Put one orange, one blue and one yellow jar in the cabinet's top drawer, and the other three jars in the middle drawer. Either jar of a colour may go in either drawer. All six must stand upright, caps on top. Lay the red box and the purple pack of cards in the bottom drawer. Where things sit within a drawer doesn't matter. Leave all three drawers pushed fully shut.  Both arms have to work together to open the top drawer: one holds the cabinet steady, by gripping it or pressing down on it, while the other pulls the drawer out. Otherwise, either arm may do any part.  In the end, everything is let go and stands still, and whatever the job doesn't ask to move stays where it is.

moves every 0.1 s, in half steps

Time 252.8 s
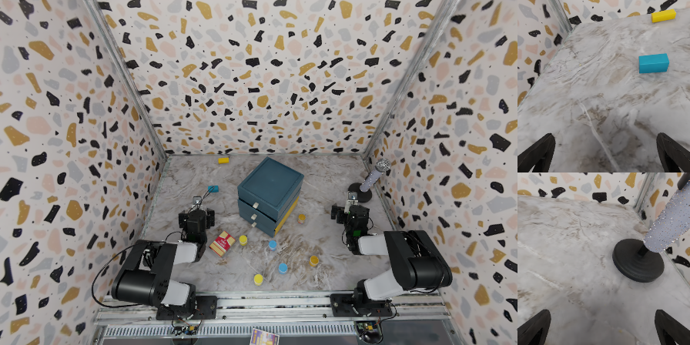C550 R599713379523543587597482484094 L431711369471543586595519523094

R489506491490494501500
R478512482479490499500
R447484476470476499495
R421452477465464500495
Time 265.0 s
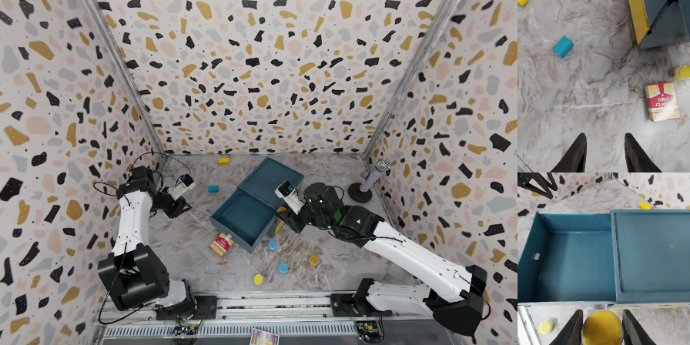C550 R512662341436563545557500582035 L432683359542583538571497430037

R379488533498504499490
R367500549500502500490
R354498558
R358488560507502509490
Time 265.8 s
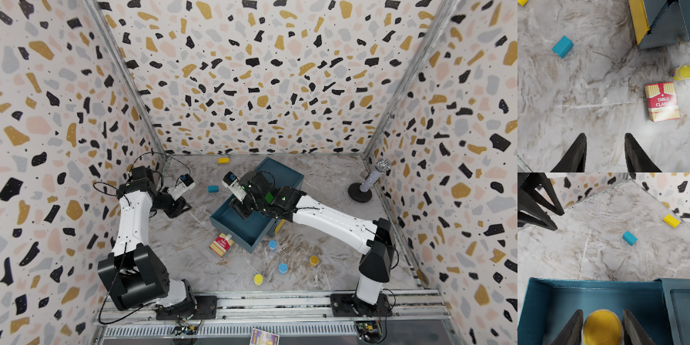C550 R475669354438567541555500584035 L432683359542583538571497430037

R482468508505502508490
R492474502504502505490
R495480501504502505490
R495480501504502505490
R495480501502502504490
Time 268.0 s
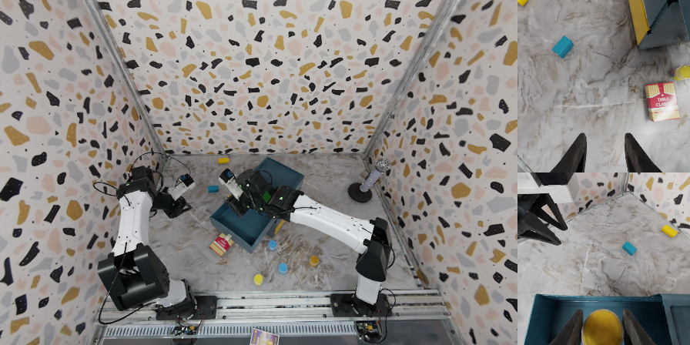C550 R471669355436563543555500583035 L432683359542583538571497430037

R490592508 L509498489498498499500
R492572505501500503490 L518496478497496498500
R492546505504500505490 L545486443496492495500
R494534503504500505490 L572480410496492495500
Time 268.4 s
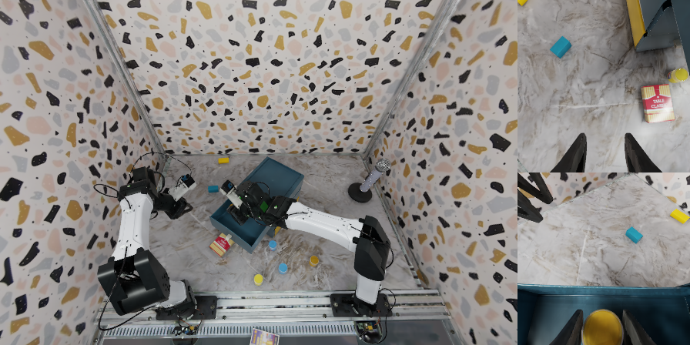C550 R472682355437566542555500583035 L435682356542582539572496431037

R495522504 L593474381495488497500
R498514503 L597474371492484498500
R498508503502500504519 L590482374489478498506
R499506502501500503519 L577490381487470499506
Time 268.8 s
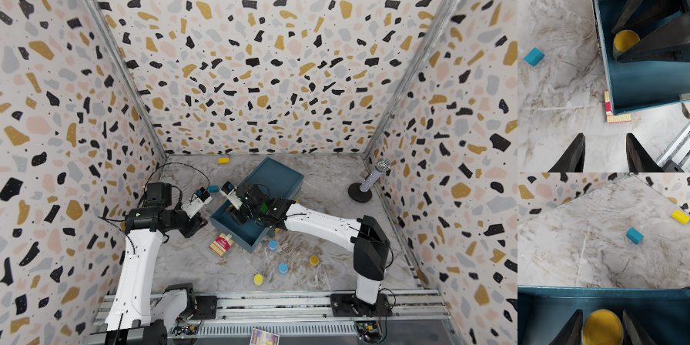C550 R471683355437565542555500583043 L454674337543579543572498431041

R500508500502500501518 L572500396492462498505
R500510500 L569506411498456496500
R506498497498500496500 L579520421503460490500
R512482495495500492500 L589524439511462485500
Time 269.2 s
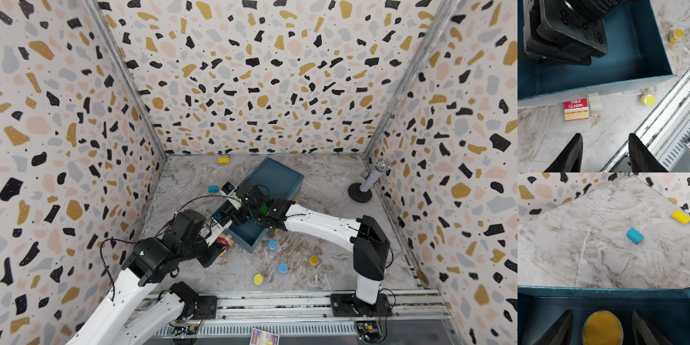C550 R471684355437565542555500583053 L472674316547579540570495428044

R520442486495500492500 L602546449513472482507
R526404480495498492500 L610556455515478479507
R568410452494496490500 L605574478516480477507
R614432421490492485500 L608586494516486477500
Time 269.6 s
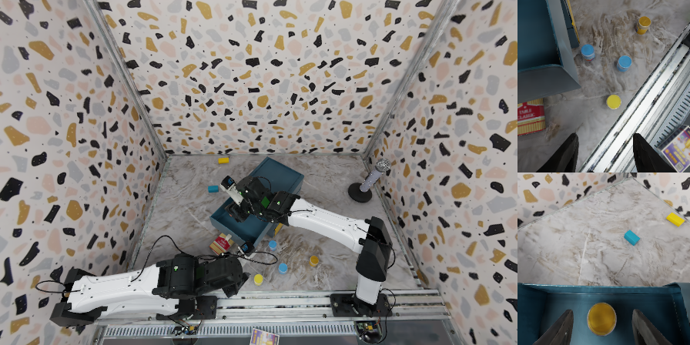C550 R475674353439567541555499583053 L490687302550578537564495424052

R652460395486490480500 L590598516518488478506
R662472386485488477500 L580600526518492478500
R654494389485488477500 L553574529515492483500
R647518392485488477500 L534548525513494489500
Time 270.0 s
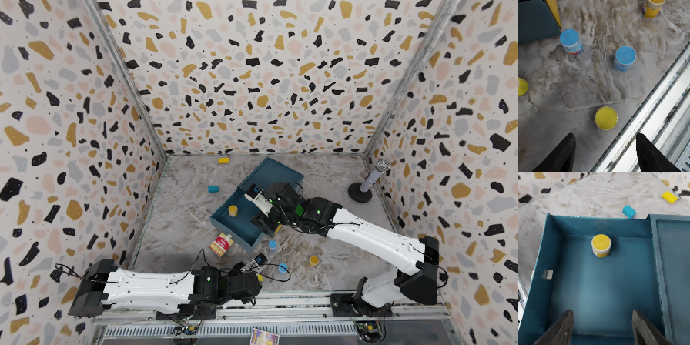C550 R498669338442573537553500585053 L498707302549578540566497425057

R644548397486488476500 L525510521513494487500
R642564400485488477500 L514496520513494489500
R632570406486488480500 L505494519511494493500
R622572411490490482500 L499498518512494495500
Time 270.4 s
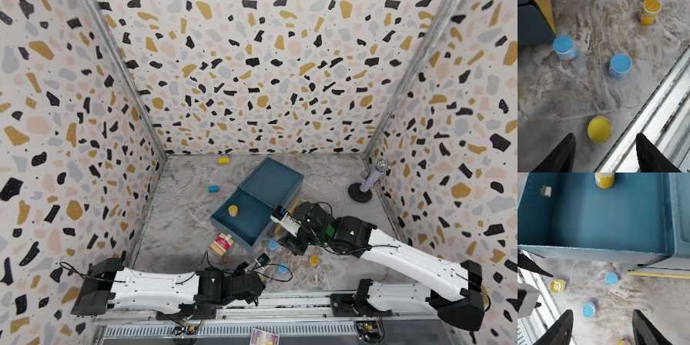C550 R520678323448580530551500586053 L501708303552575540566495425057

R590554434492492486500 L494500518511496497500
R562538453494492490500 L494502518512496500500
R531518472497494494500 L494500515509496501500
R518512481496494495500 L498494511507496500500
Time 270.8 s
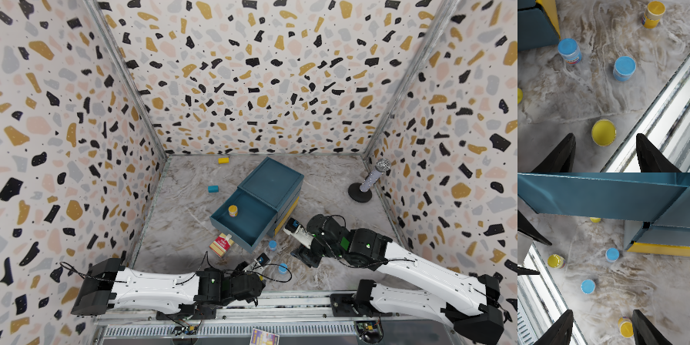C550 R529684318451582528550500587053 L500708304552574544567497426057

R512506484496494495500 L498496508
R511504485498494496500 L498498503
R511504485498494496500
R511504485498494496500
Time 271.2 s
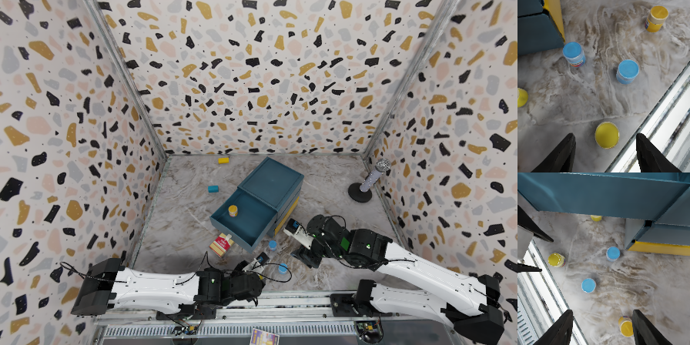C550 R529684317451583528549500587053 L500708305551573546568498427057

R510504487498496496500
R508502491
R504502493
R502502497
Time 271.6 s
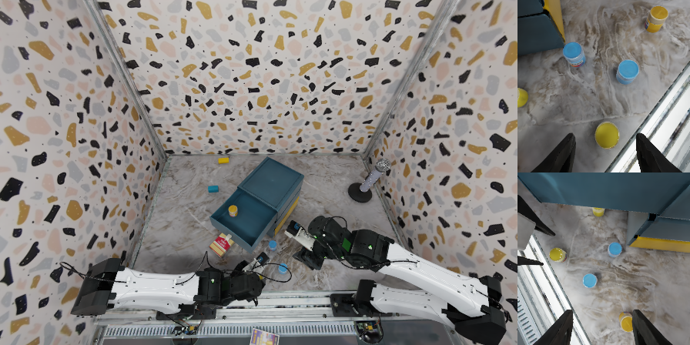C550 R531685316452584526548500588053 L500708305551573546568498427057

hold
hold
hold
L508516498499502495500
L519530499499502490500
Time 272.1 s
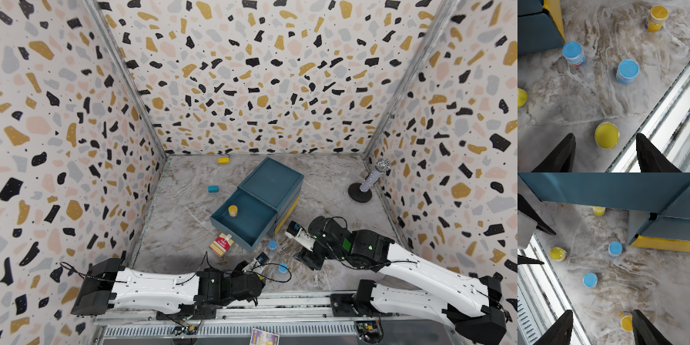C550 R531685316452584526548500588053 L500709305552572546568498427057

L519558499499502490500
L522572499499502490500
L513570498499502495500
L508558498499502497500
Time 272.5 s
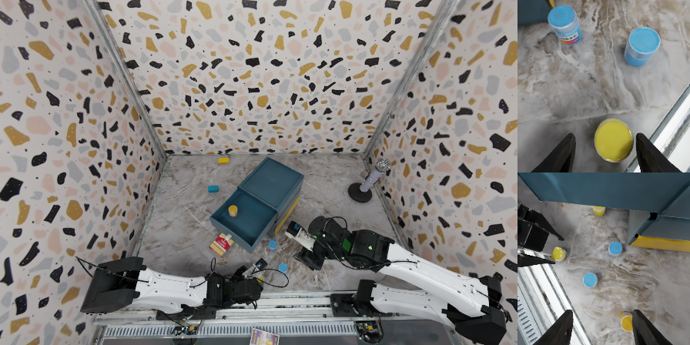C550 R531685316452584526548500588053 L498723305549575545568500427057

L515524497500502493500
L522502499499502490500
L520494498501502491460
L514496496499502495460
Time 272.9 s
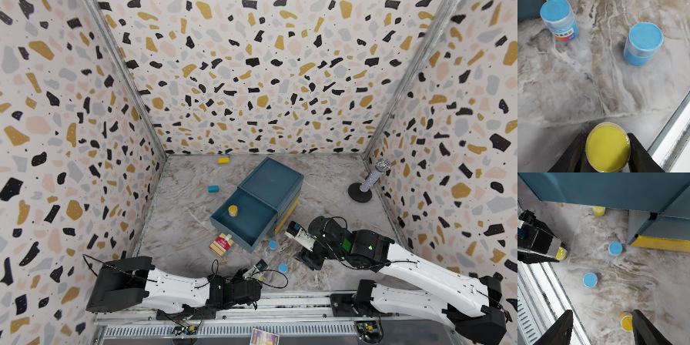C550 R531685316452584526548500588053 L500725305551573546568499427037

L508500498499502497460
L505502499498500499467
L494488494498504508467
L483476490498508515467
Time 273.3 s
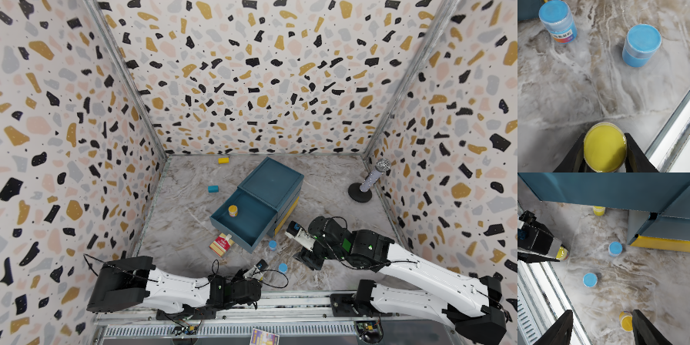C550 R531685316452584526548500588053 L500724305551573545567499426034

L482428487497520517490
L489388487495530516490
L495354492496542511490
L491350492495550513490
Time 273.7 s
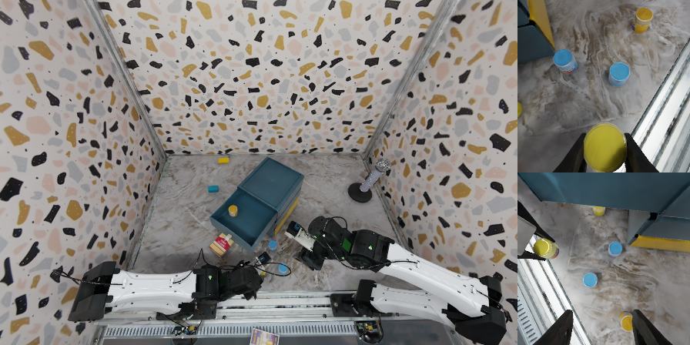C550 R531685316452584526548500588053 L502703306558572539558497419034

L483358490495556516490
L481362484494558515490
L485360477493566512490
L490356473495572509490
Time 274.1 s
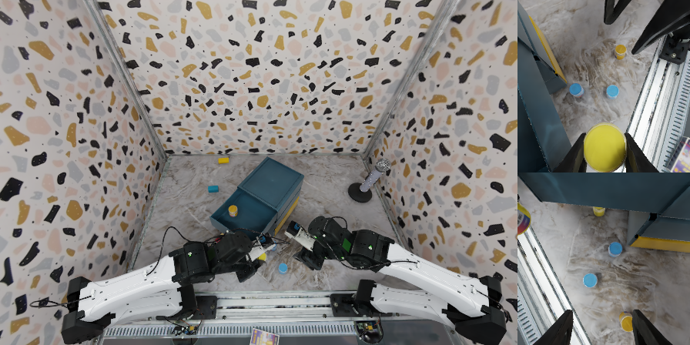C550 R531685316452584526548500588053 L502675310565571527540498408034

R490504506503502506500 L494370494499586502490
R477508512506506513500 L495392516503598499490
R460540509511508520500 L492436560504600498490
R445564507515512530500 L495464583503602495490
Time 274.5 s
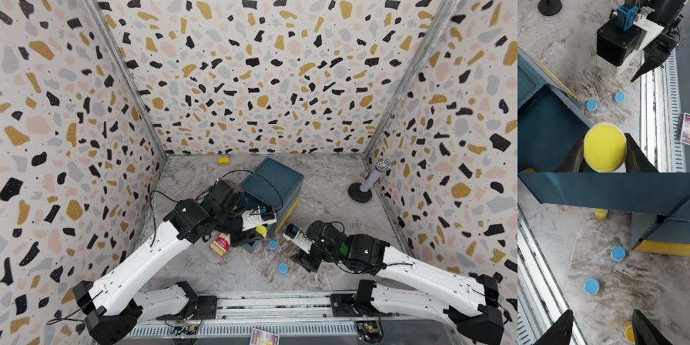C550 R528690315448581528547500588053 L502658324569573507507502400034

R444592500515510530505 L496504581499588495490
R443594502515512530505 L495528567493574496490
R456564504512508523500 L495520525491550495490
R466542506507506516500 L499504506490530494490
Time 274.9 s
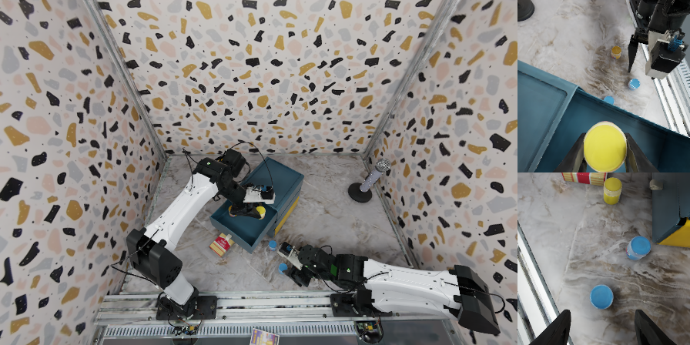C550 R524710311445578530548500588057 L502666341564575485479499402034

R472506512506506513500 L498488487491516492490
R480492511506506510500 L499480481491508492490
R488490509505504508500 L501482479490506494490
R495494509502504504500 L501484479490504494490
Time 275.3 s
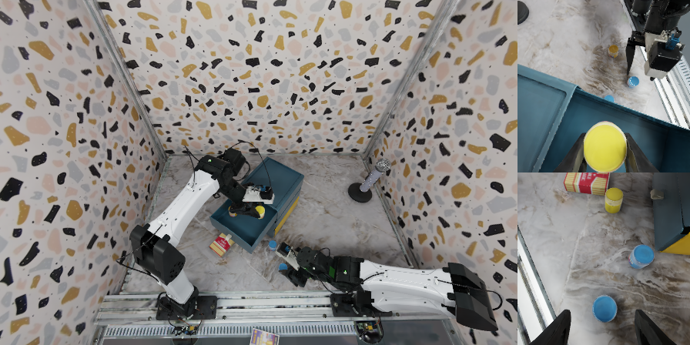C550 R521710312442575532548500588057 L502666342564575483474500403034

R498498508 L502484480490502494490
R499500506 L501486482490502494490
R499500506 L502486485491502495490
R500500504 L502490489493500496490
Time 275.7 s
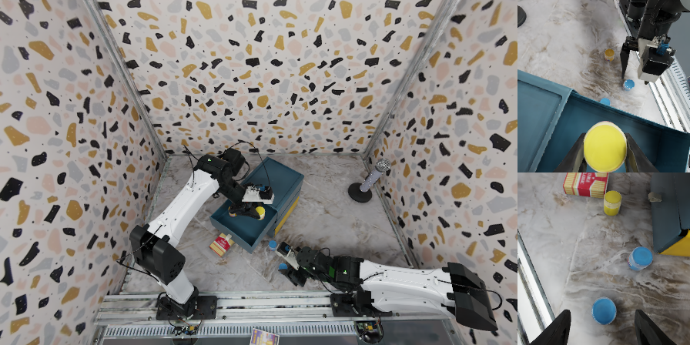C550 R521710313441574533549500587057 L502664340565573480473498404034

L501496494
hold
hold
hold
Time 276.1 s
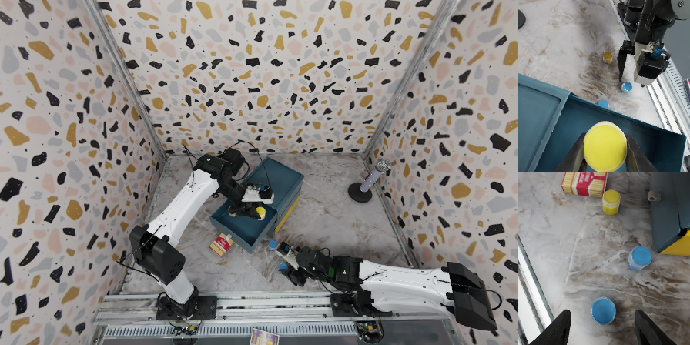C550 R521710313442574533549500587057 L502663339566572479473497404034

hold
hold
hold
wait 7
L499512509505502499490
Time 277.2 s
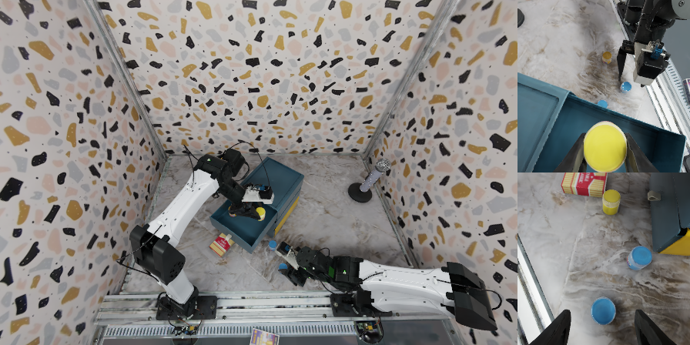C550 R521710313442574533549500587057 L502664339566572479473496404034

L502524517508502498490
R491510504501500505500 L499558518508502498490
R482524508503500511500 L500580516509502496490
R484554507503500511500 L499580509509502496490
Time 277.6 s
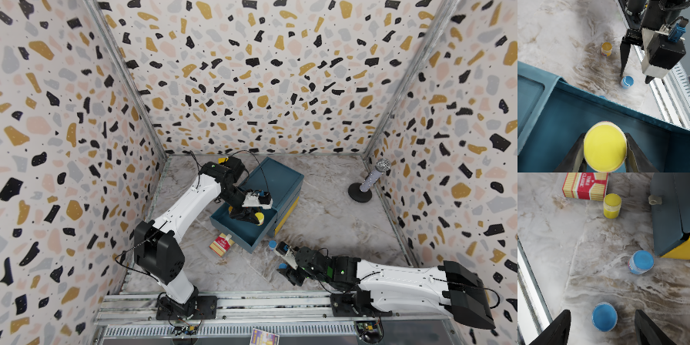C550 R519712313440573534549500587057 L501677340564573476474491404034

R492582502503500506500 L502556508512502495490
R504584498500500500500 L505528508516502493490
R508570498500500500500 L501518505513502494490
R502532501 L501504503512502495490
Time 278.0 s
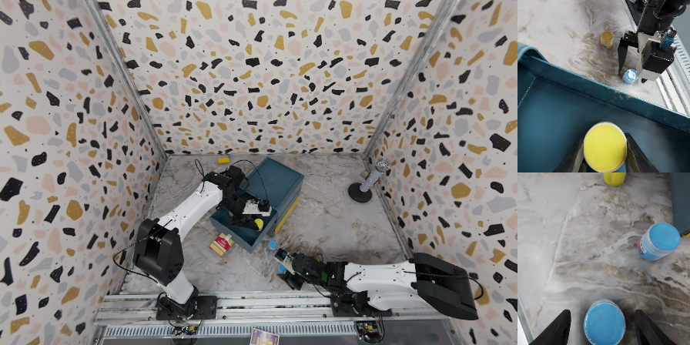C550 R521726313444576532549499587057 L501685340565572477475492404034

R499512502503500506500 L501494503510502494490
R497502501501500505460 L501494503508504498520
R502504501501500503460 L499494502507502500520
R505508499500500500461 L499494502507502500518
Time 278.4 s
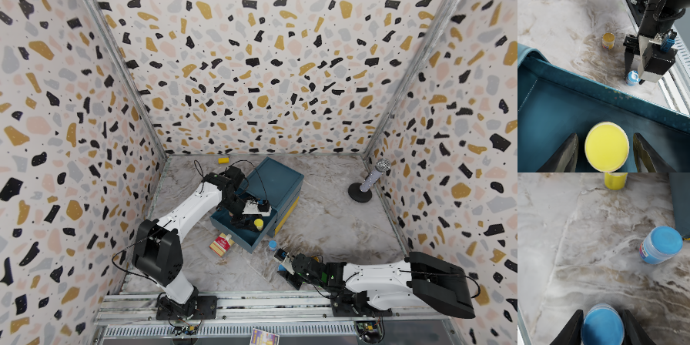C550 R520726313441574533549500587034 L502685340566572478474493404052

R508508498500500500466 L499494502507502500500
R520498493498500492466 L497484498
R532486489495500485466 L496476495502502501500
R529434494494500483490 L493468491
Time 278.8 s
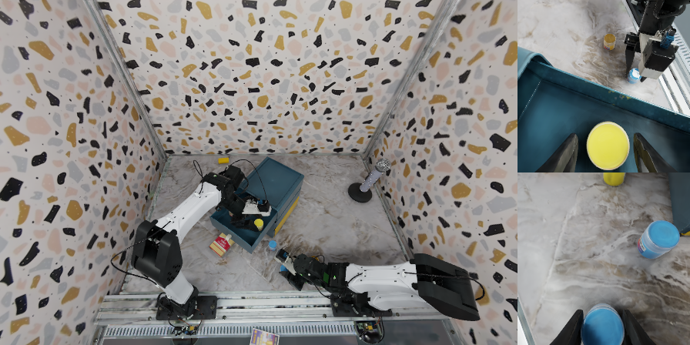C550 R522724312443576533549499587034 L502684340566572479474496404053

R515386502495500485490 L494464490498500503500
R500346516496500491490 L485432494496496507500
R503342518496500491490 L478400498496492507500
R511356516495500485490 L433404530497468510500
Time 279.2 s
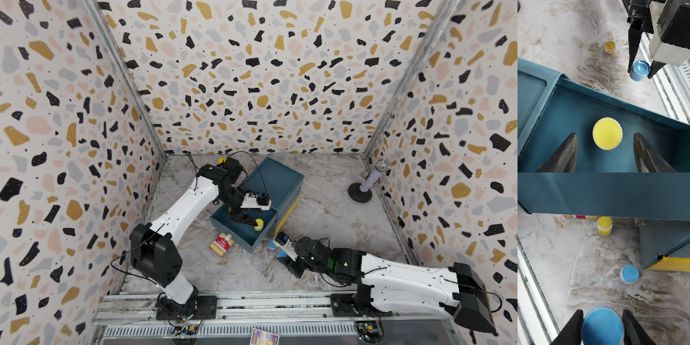C550 R517696318441572536552500585034 L500672342567572482476499403053

R513362513493498484490 L389438551494448515500
R497372521494498487490 L355478570487430518500
R481384533494498490490 L351488580489428519500
R454418547494498490490 L361496595495430516500
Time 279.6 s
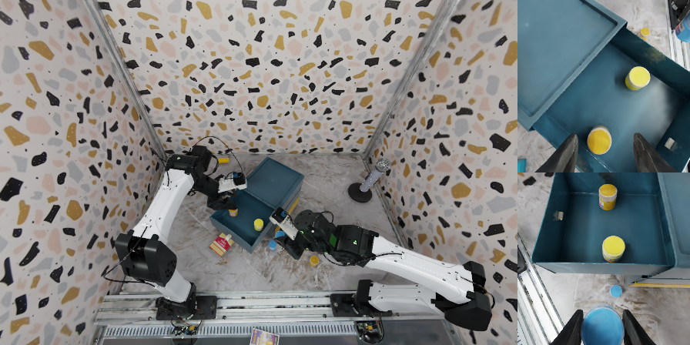C550 R513672325441572538555500584034 L477666355565576504511496401053

R433438558495498492490 L368508606500432516500
R411468573497498494490 L379544612499436513500
R395486584499500495490 L388574620499440513500
R391496587 L400592611497448510500
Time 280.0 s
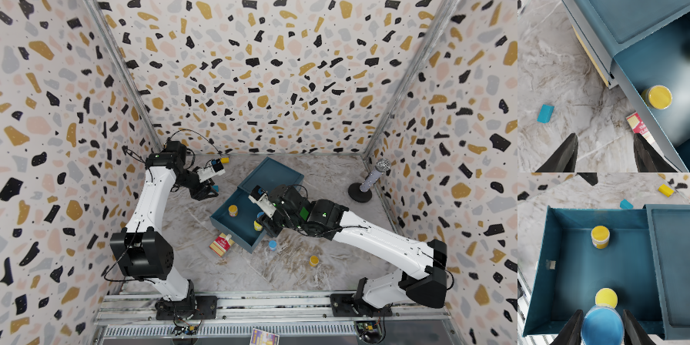C550 R497667339445574538557500582034 L457672370555580524543497410053

R392496585499500497490 L409600600495454509500
R421488563 L437576572496468507500
R448482541 L459554550497478505500
R480486514 L480528530501488503500
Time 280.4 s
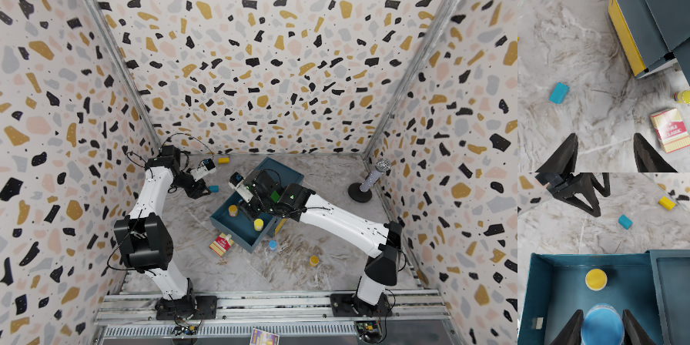C550 R483668350445574539558500581034 L448682379549582530556496417053

R495488501 L489516519501492503500
R503494495 L493514512499494502500
R503496495 L494512510
R502496497 L495512509
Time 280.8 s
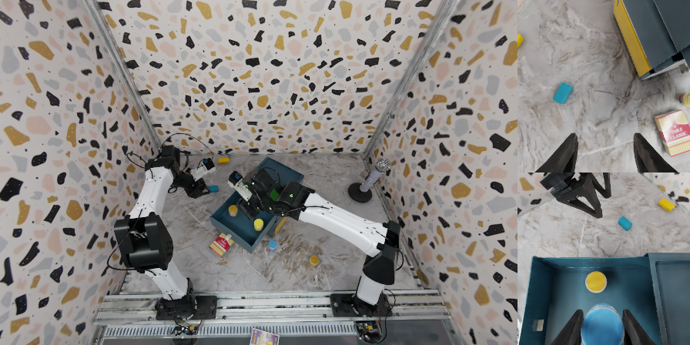C550 R483667350445574539558500582034 L447683380548582531557497418053

R500494496 L496512507
R499496497 L497512505
L498512503
L499508502
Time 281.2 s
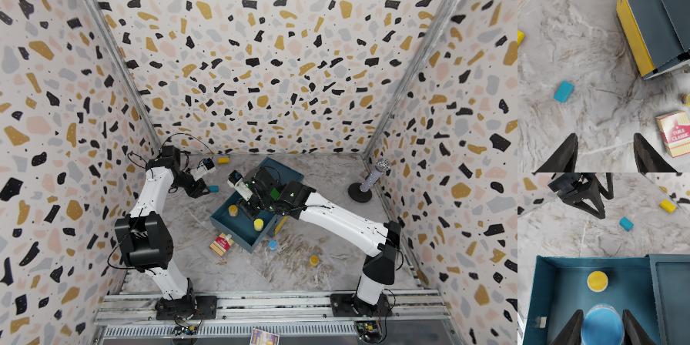C550 R483666349445574538556500583034 L447684380548582531559497419053

L499504502
hold
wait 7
R497504505502500504490
R492512509505500508490
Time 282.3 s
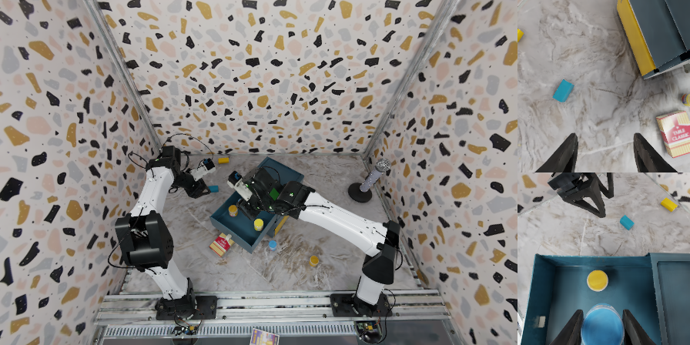C550 R482667350445574538556500583034 L446685380547582531559497419053

R492548509505500508490
R496580507503500506490
R502576501502500504490
R500546500505500508490
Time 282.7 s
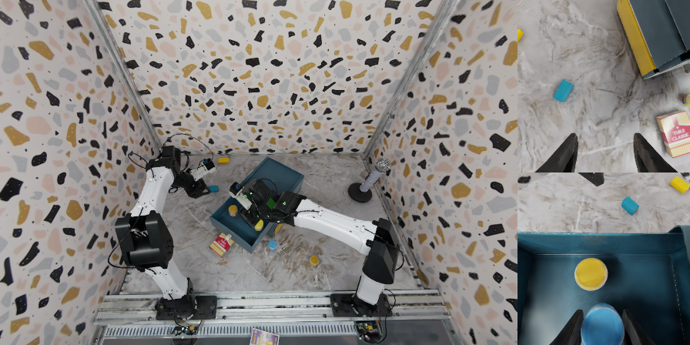C550 R483683350448578536557499582034 L446685380547582531559497419053

R495508501507500511490
R497496501507500511490
R501494498506500510490
R503498495503500506490
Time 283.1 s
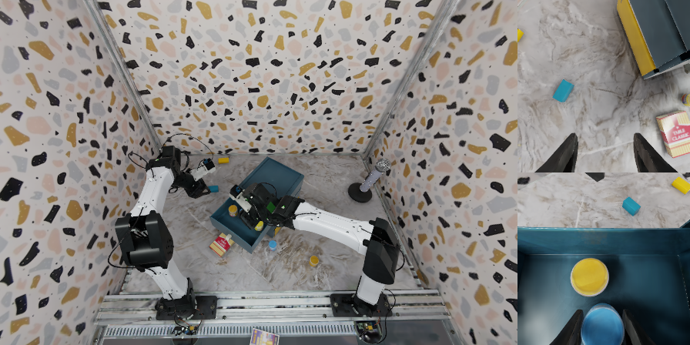C550 R482686351446576537557499582034 L446685380547582531559497419053

R506496494
R506496494
R506496494501500503519
R506496494501500503519
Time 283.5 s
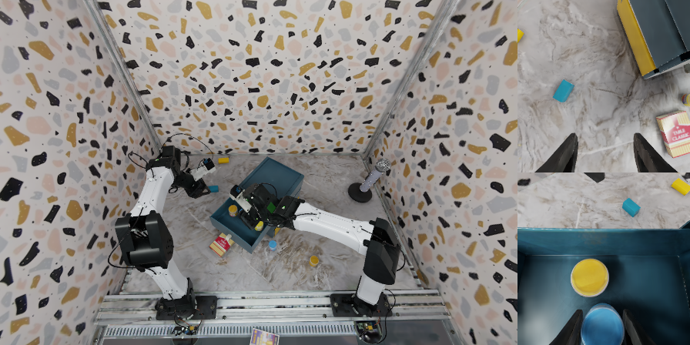C550 R482686351446575538557499582043 L446685380547582531559497419053

R506496494501500503518
R506498494
R512482491498500499500 L499496490502500497500
R516462489498500496500 L498492480504498493500
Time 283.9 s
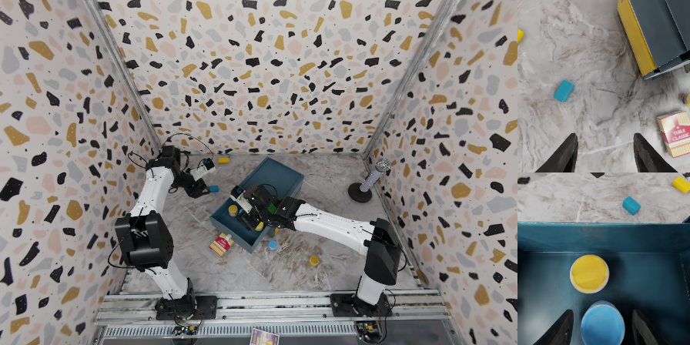C550 R483687350446576537557499582052 L446685380547582531559496419053

R526422480496498495500 L492486439509494489491
R533386475496498495500 L486476401515490483491
R568386447496494495500 L488460370521482480484
R605406420495492492500 L493450366527478478489
